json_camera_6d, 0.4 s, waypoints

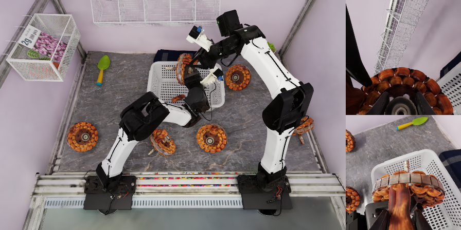R 81 -208 813, -72 17 68, 37 -74 57, 29. L 72 -195 868, -22 -90 36, 37 27 89, 31. Camera 872, -2 -51 -86
{"right": {"position": [0.081, -0.208, 0.813], "rotation": [-0.595, -0.654, -0.466, 0.366, -0.737, 0.568], "gripper": 0.029}, "left": {"position": [0.072, -0.195, 0.868], "rotation": [0.901, -0.334, -0.276, 0.371, 0.265, 0.890], "gripper": 0.031}}

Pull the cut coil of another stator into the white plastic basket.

{"right": {"position": [0.083, -0.208, 0.814], "rotation": [-0.597, -0.657, -0.461, 0.371, -0.735, 0.568], "gripper": 0.018}, "left": {"position": [0.072, -0.195, 0.868], "rotation": [0.900, -0.335, -0.280, 0.375, 0.264, 0.889], "gripper": 0.000}}
